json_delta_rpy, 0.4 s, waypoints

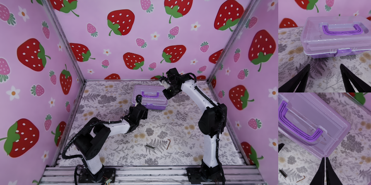R 450 -126 158, 31 17 -94, 54 -84 2, 4. L 389 61 95, 84 -17 -51, -19 -98 2, 75. Camera -117 65 880, 64 0 -77, -1 -100 -1

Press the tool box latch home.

{"right": {"position": {"x": -22.4, "y": -18.3, "z": 38.1}, "rotation": {"roll": -0.2, "pitch": 1.0, "yaw": 0.7}, "grip": 0.68}, "left": {"position": {"x": -30.2, "y": 36.3, "z": 0.5}, "rotation": {"roll": 2.7, "pitch": 5.5, "yaw": -15.8}}}
